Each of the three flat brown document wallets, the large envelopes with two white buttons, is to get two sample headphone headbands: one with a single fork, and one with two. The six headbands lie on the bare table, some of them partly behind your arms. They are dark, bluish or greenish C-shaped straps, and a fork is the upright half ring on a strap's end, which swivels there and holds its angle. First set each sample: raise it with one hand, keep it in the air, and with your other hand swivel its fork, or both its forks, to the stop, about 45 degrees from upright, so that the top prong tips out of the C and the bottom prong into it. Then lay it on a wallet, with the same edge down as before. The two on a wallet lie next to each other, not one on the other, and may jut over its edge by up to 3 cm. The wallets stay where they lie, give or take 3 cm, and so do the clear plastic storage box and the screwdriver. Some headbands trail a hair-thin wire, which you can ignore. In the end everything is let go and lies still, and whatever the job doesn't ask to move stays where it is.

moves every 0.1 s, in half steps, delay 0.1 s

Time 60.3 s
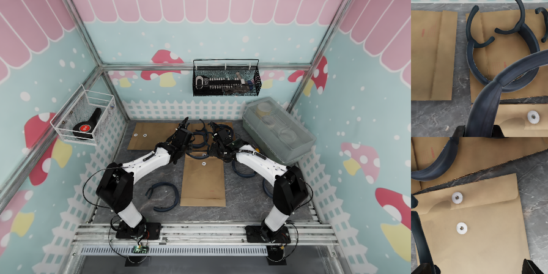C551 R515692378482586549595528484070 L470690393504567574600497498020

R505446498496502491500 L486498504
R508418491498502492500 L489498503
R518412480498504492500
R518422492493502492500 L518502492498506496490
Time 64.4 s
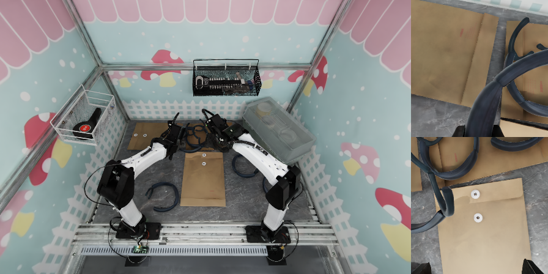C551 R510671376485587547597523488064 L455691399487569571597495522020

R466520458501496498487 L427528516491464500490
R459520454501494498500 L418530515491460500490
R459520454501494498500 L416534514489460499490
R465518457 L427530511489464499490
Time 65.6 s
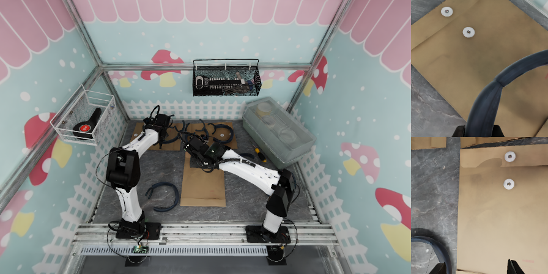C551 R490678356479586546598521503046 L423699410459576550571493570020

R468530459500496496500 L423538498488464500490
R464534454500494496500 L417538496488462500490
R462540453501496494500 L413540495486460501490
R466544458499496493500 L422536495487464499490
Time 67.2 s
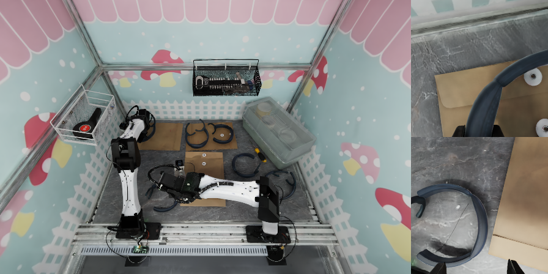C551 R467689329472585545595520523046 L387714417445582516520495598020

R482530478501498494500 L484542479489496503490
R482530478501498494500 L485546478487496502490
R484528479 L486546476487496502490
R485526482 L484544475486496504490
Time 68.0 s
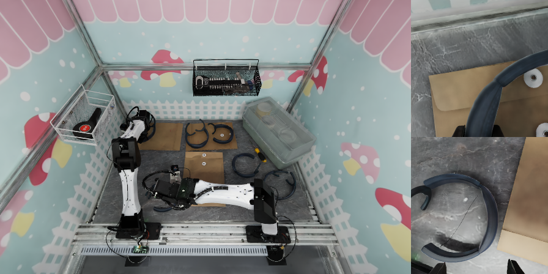C551 R463691325471585545595519525046 L387716417445582516519493598020

R496522495 L485538473486496504490
R498522495 L485536473486496504490
R498522495 L485536473486498504490
R498522495 L488532477487498502490
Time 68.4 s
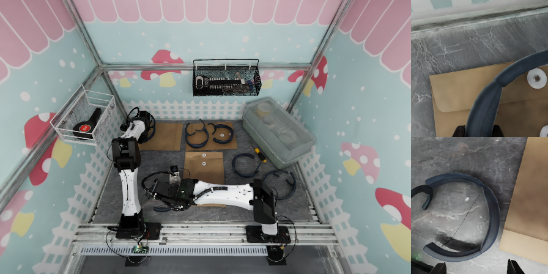C551 R462691324471584545595519525046 L386718417445582515519495598020

R498520495 L491520483490498501490
R499512497 L497504494
L499496497
L501496498
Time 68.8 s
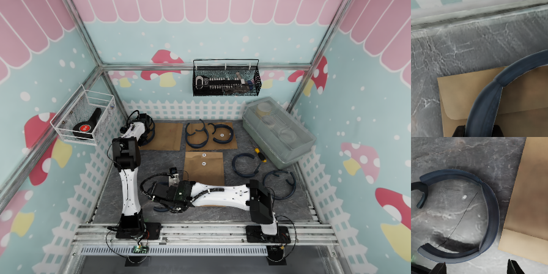C551 R462694324473585545595517525046 L385722414444582511517499598020

L500496500
L502496501
hold
hold
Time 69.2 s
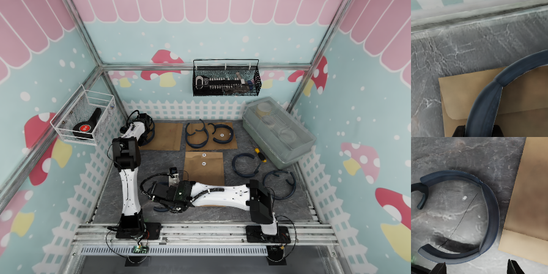C551 R462694324473585546595517525046 L385721414444582510517500598020

hold
hold
hold
L502500501503502499522
L502500501503502499522
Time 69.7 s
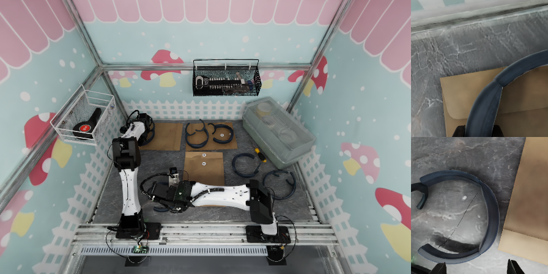C551 R462694324473585546595517524046 L385721414444582510517500598021

L502500501503500499519
hold
hold
hold
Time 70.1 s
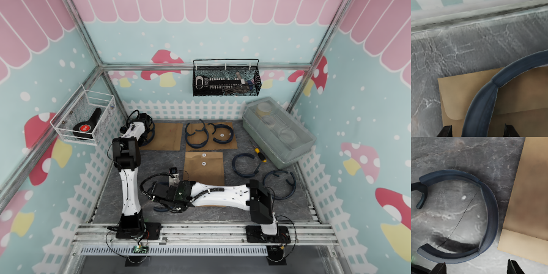C551 R462694324474585546596517524046 L385721414444582510517499598040

R513508501500496504500 L510474503504500500500
R524518502502496508500 L519448511509500500500
R534526505503496511500 L531424499511500501500
R528512507504494518500 L538400489512500502500
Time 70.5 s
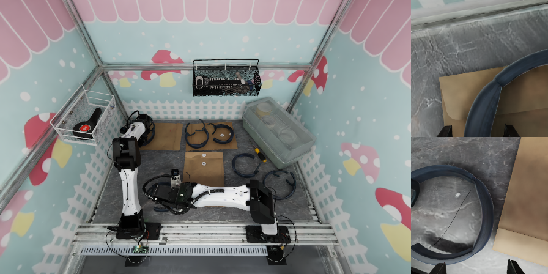C551 R465699323475585545596515525046 L385722414444582510517500599040

R510494510505494524500 L542396483512500502500
R489494519503496520500 L540402463509500505500
R471502527501496514500 L536422445506500506500
R464514530500498509500 L534436432
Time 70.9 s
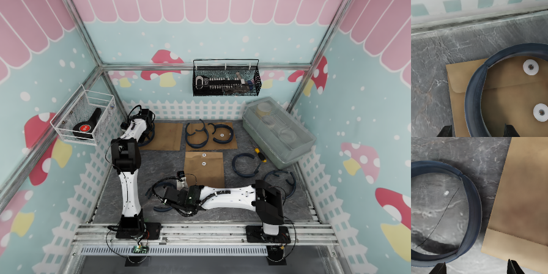C551 R468701325470583547595519526046 L392708412443580516519494598040

R466542527497498501500 L540440430504500505500
R467564525494500494500 L543440432509502505500
R475554516493500496500 L535452446509502505500
R477558519494500499500 L525458493504498500500
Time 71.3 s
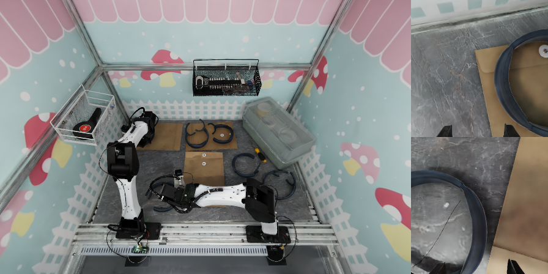C551 R465708329473584547595517525046 L398702400442580516521495598040

R477554519 L513466533502494497500
R478544518496500502500 L508478539498494496500
R481546517 L509498526491496495500
R483542513 L508510507484496496500
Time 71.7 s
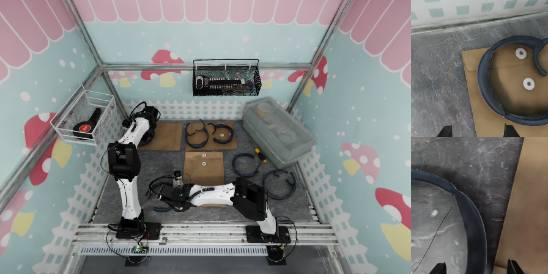C551 R463717332476585547596515523046 L401694406442579521520489597040

R482536515497496505500 L509510508484498496500
R483532513497496505500 L509506508489498496500
R487528511497496505500 L511508501489498496500
R491526508497496505500 L510508499490498494500
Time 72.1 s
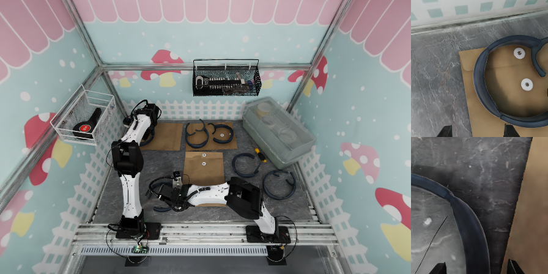C551 R461721334475585547596515523046 L401694408442579517519493598040

R494520503496496502500 L510508503490498494500
R499518502 L509508505490498494500
R503518499 L509508508490498494500
R503518499 L510510506490496494500
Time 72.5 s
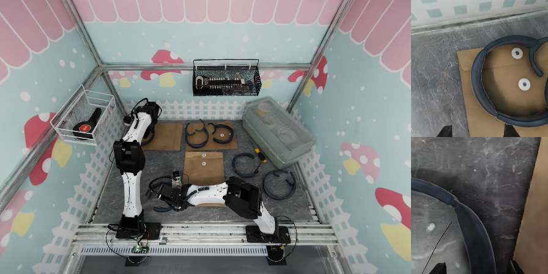C551 R460722334474584548596517523046 L402693410442580516519494598040

R503516499 L509512500490498494500
R503516499 L508514493489498496500
R503516499 L509514489489498496500
R504514498 L509512492493498496500
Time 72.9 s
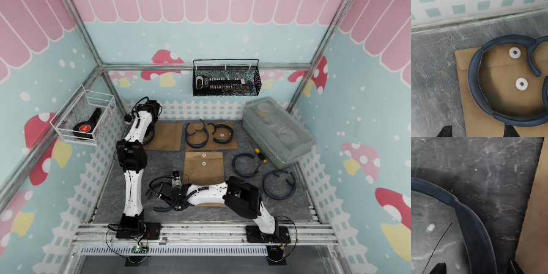C551 R460723335473584547596517524046 L402693412442581514518496598040

R504508498 L507512492493498496500
R502504497 L507514492493500496500
L506512494495500497500
L504510498
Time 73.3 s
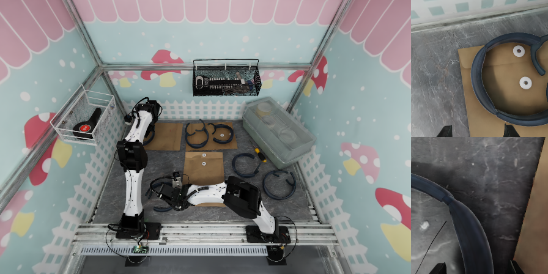C551 R460724334474585545596517524046 L402694411443581511517498598040

L502504501
hold
hold
hold
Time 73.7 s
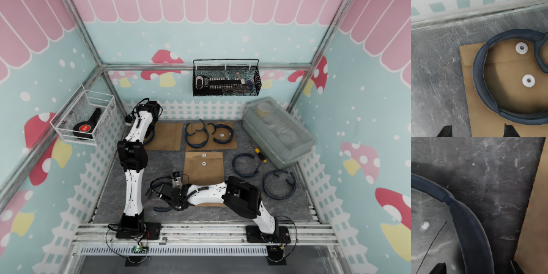C551 R460724334473585545595517524046 L403695411444582510517499599040

hold
L499496502
R502498501500500500460
R502498501500500500460
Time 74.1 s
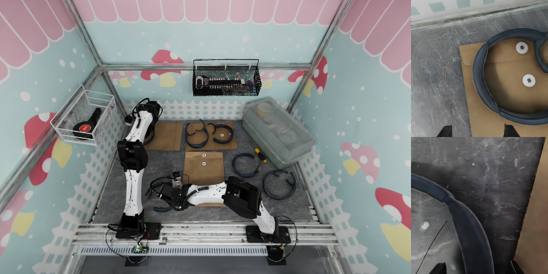C551 R460724334473585545596517524036 L403695411444582510517500599040

R502498501500500500473
R497496501499500502480
R498496499499500502480
R498496499500500500480
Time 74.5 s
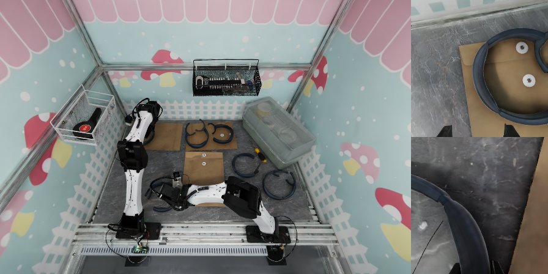C551 R460724334474585545596516524020 L403695411444582510517500599040

R495478502501500503490 L524484495497512498530
R489460503502500505490 L548470488493526496530
R487440506502500508490 L570456482490540494516
R486422508502500508490 L585442472485548494500
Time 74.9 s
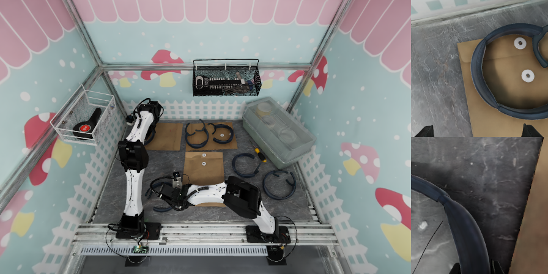C551 R461724334474585545596516524020 L406695411445583511522501597069

R485420510503500511490 L563440474490540494500
R493408524503500511490 L559440469490540494500
R504404537504500509490 L561444466488544493500
R505416532505500507490 L547456469490536494500
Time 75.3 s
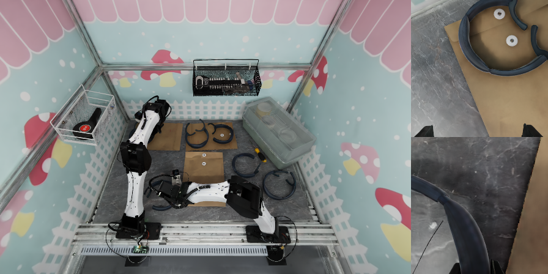C551 R461719335474586545596516524020 L418689409450585518542505591069

R514424545504500505490 L552456465491540495500
R524432555 L562460464491546495500
R535436568503498502490 L566462461492552493500
R540434580503498502490 L570458466498554492500
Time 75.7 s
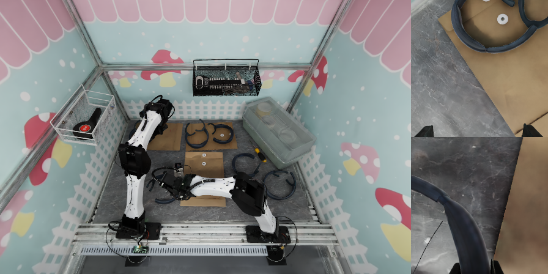C551 R465714343476586545596515523020 L426685404456587522559510580069

R529440562505496503490 L553464475499544493500
R526440556505494503490 L548466481502542492500
R526438556506492501490 L548472481502542492500
R525434558505492503490 L547476478501540494500
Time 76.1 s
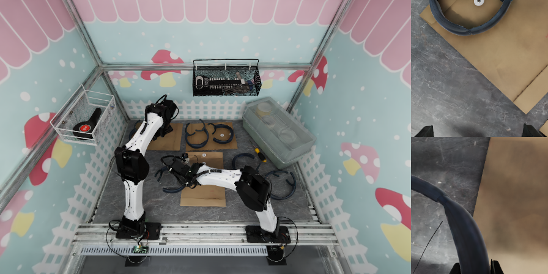C551 R472712354480587545597511522020 L434681399464589528575510566069

R530430568507494504490 L551470479504540493500
R535430573507496504490 L552468481505540491500
R537430572508494502490 L551470479505540491500
R521436549507494504490 L537474484504530493500
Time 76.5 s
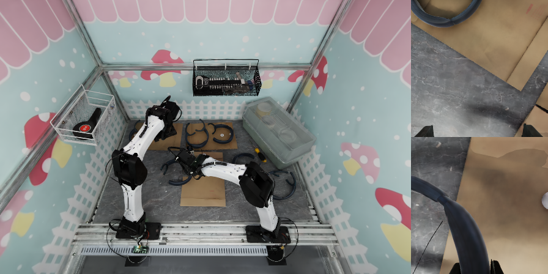C551 R480709364483588545597508522020 L441679395472590532586509551069

R522438550507494504490 L537476484504532493500
R527438554506494501490 L539476483504534493500
R535436568506494501490 L545476477505538491500
R527442557508496502490 L539474481507530492500
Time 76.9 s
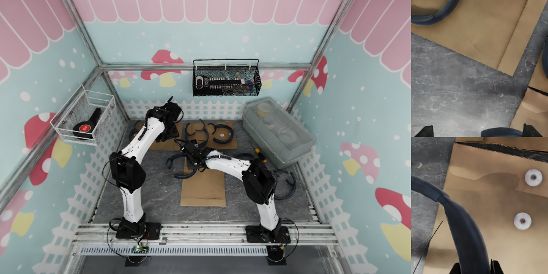C551 R485706373484588545597506523020 L446678392478591535592508538069

R532452557506494501490 L540474482508532491500
R534460554505492498490 L540474482507532492500
R534456561505492498490 L544476479505536491500
R527460554504494500490 L539478483507530492500
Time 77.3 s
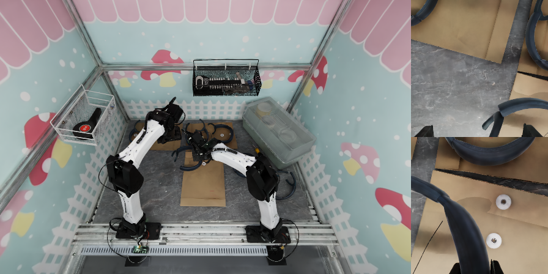C551 R493701382486587547597504523020 L452676389486592537597505524069

R525470549503496499490 L534478485507528492500
R518484538501494498490 L531478486507526492500
R515490534499494497490 L528478488507524492500
R511488529501494498490 L527478490507522492500
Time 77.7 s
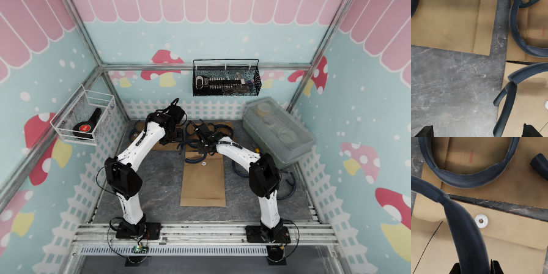C551 R499697390487587548597502523020 L456676386492592538599504513069

R508484527 L524480491507518492500
R507482525 L521482491507516492500
R503482523 L518482492508514493500
R502484522503496502490 L517480494508514493500
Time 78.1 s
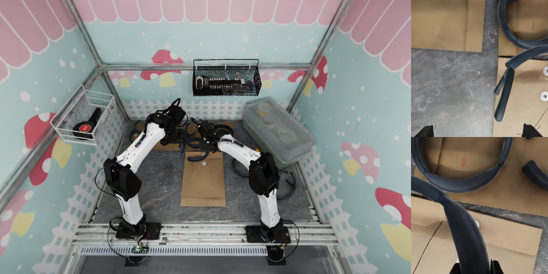C551 R501697393488587548597501524020 L458675385495592538600503506069

R502486522 L517478494508512493500
R503486523 L517478494508512493500
R500486521 L515480495507510495500
R496486516 L511482497507508495500
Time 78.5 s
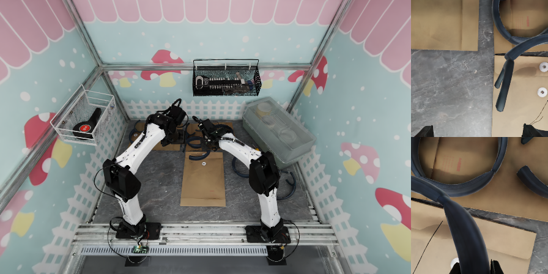C551 R503697395488587548597500525020 L460675384497592538600502502069

R491488511 L510482499507508495500
R491488508 L508482498507506495500
R491488508 L508482498507506492500
R492490507 L507484499506504494500
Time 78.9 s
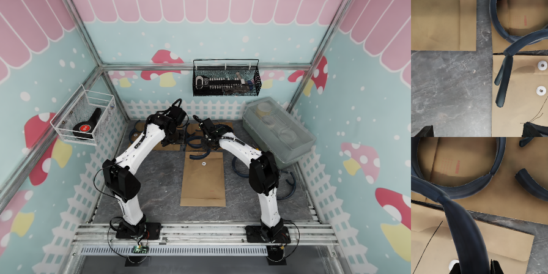C551 R503696396487587548597500525020 L460674384498592539600502500069

R495492504 L506488501505504496500
L503496502
hold
hold
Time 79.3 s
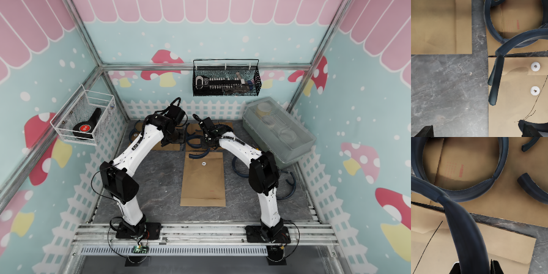C551 R502695396486586549597501526020 L461672384501591541600499498069

hold
hold
L501530510
L503558520
L503566523
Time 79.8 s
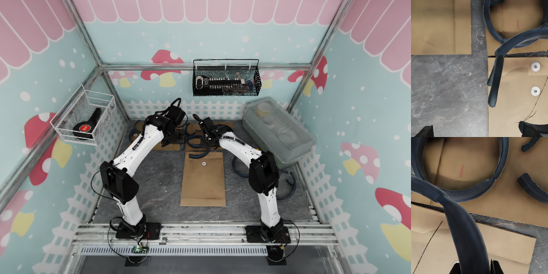C551 R502695396486586549597501526020 L461675384501591541600500498069

L505568535
L507568548
L507566548
L501560542
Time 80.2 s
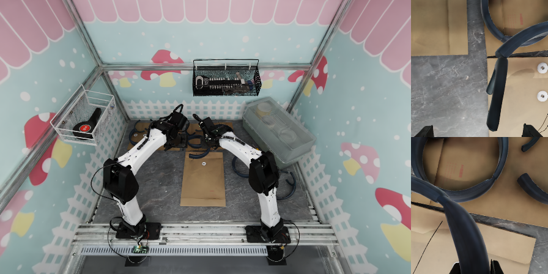C551 R502695397486586549597501526020 L462684386502591541600499497069

L501548535
L479530537
L462522543
L446518547
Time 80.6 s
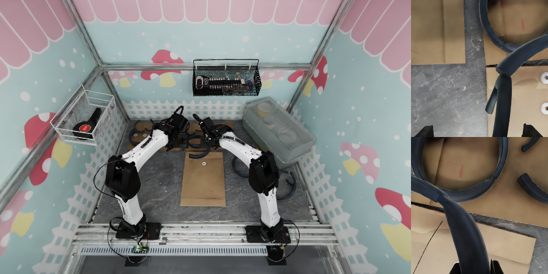C551 R502695397486586549597501526020 L462689391503590542600499497069

L444516551
L444508551
L433502554499496506500
R502496497 L443504539498494508500
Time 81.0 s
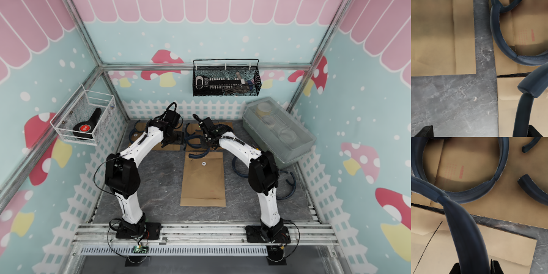C551 R502695397485586549597502526020 L456689396505591542600496496070

R504502493 L458506525498496508500
R508506491496500495490 L485502498497492510500
R508506491496500495490 L506494478498490508500
R508504491496500495490 L507494476498490508500
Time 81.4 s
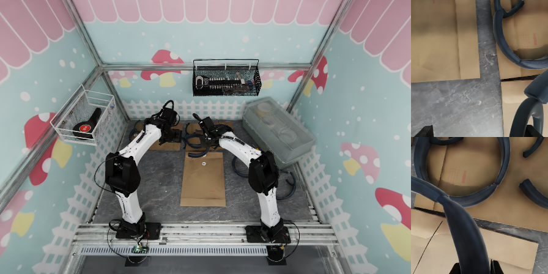C551 R501695398485585550597502526020 L454688398507591541600496494070

R506502494 L497462469501490507500
R501496503 L489432462500490504500
R495492509 L483406453500490504500
R495492509506502501490 L485390454501492503500
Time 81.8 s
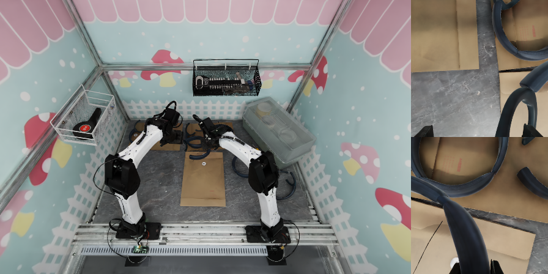C551 R503696395487588546597501526020 L456684393504591541600498495070

R495492509 L485422462499492502500
R495492509 L485464471495492504500
R495492509 L484498479493492505500
R494494506 L488506489493494505500
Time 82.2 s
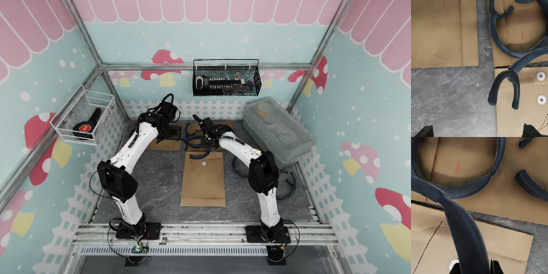C551 R503696396488587548597500525020 L455671389504590544600498496070

R495496504 L491504495495494504500
R498496503 L493502496496494502500
L494502499
hold
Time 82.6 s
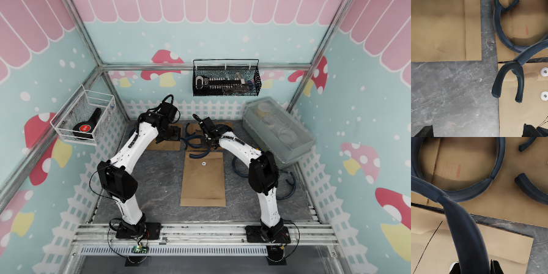C551 R503695397487586549597500525020 L454672388502591542600499497070

L498500503
L500500504
L500502504
L501506503
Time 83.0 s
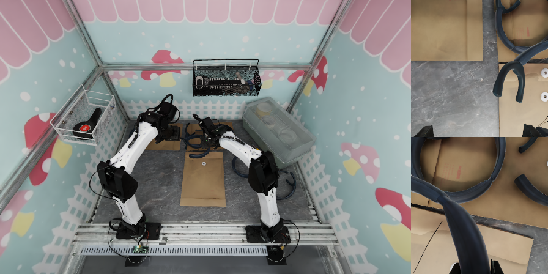C551 R503695397487586549597500525020 L454671388502591542600499498070

L501508503
L501506503
hold
hold
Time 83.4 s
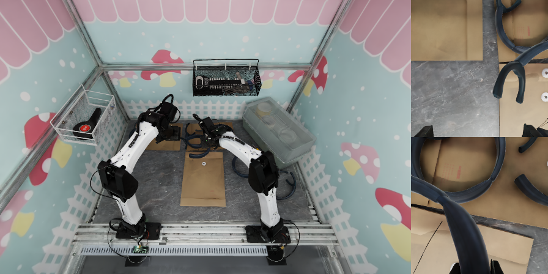C551 R503695397487586549597500525020 L454672388501591541600499499070

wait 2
R515518486
R531534474
R547552458498498499490
R553548454
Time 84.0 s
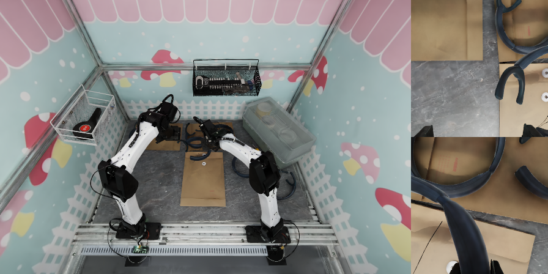C551 R505700394489588547597499525020 L454672388501591541600499499070

R542524471509496505490
R531524486512494507490
R521530496512494507490
R518538496510494506490
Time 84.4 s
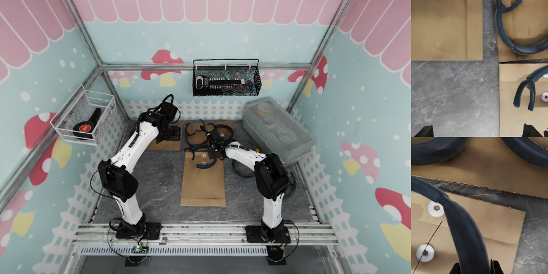C551 R513709388491588547597498524020 L454672388501591541600499499070

R511524497507494504490
R502516501506494506490
R495512502508494507490
R497520498504494505490
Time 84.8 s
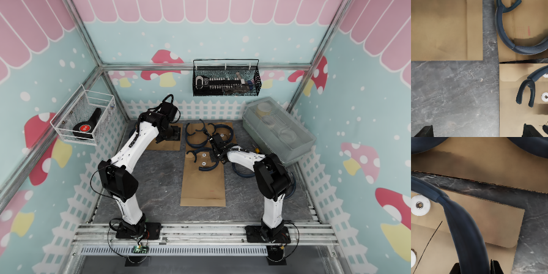C551 R516715388490587549597498523020 L454672388501591541600499499070

R502528492501494503490
R501522494499494502490
R501524494499494502490
R500530491497494501490
